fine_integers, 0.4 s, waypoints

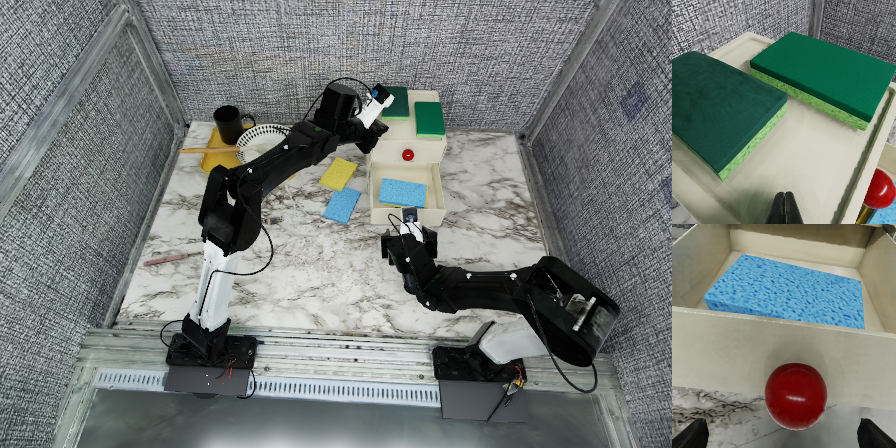R 295 -142 99, 91 3 -41, 7 -99 10, 83. L 510 -76 238, 54 -73 -42, -81 -59 -2, 0. Camera -200 6 900, 54 3 -84, 5 -100 0
29516,-14225,9887,25898,1853,16843,8306,51024,-7563,23804,20446,-10658,13326,0

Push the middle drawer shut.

36941,-14236,12273,25465,282,18361,8448,50725,-7492,22448,20759,-10629,12792,0
